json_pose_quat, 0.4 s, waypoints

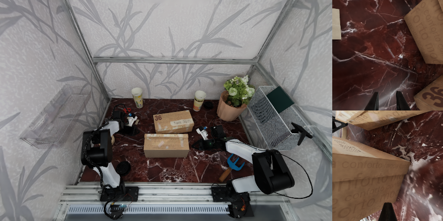R 252 -123 76, 17 76 -62, 27 -65 -72, 0. L 369 257 56, 34 -50 -80, -34 -86 39, 22. Camera -139 61 879, 65 -1 -76, 0 -100 1
{"right": {"position": [0.252, -0.123, 0.076], "rotation": [0.412, -0.897, -0.087, -0.137], "gripper": 0.000}, "left": {"position": [0.369, 0.257, 0.056], "rotation": [0.236, 0.940, -0.126, 0.211], "gripper": 0.022}}

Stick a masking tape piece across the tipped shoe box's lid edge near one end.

{"left": {"position": [0.476, 0.286, 0.039], "rotation": [0.048, 0.946, -0.142, 0.288], "gripper": 0.034}}
